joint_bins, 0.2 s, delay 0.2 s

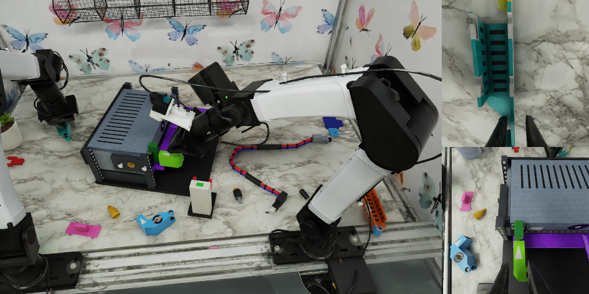R joints 45 77 46 -16 -20 -22, 214 -6 154, 21 71 -67, 96 -27 2, 23. L joints 2 120 85 -40 -4 -13, 449 328 41, 25 7 -96, 26 -97 0, 22. Camera -307 -70 685, 69 -6 -72, -10 -100 -1

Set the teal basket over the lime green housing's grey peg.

128 128 128 128 128 128 61 128 128 128 128 128 128 57
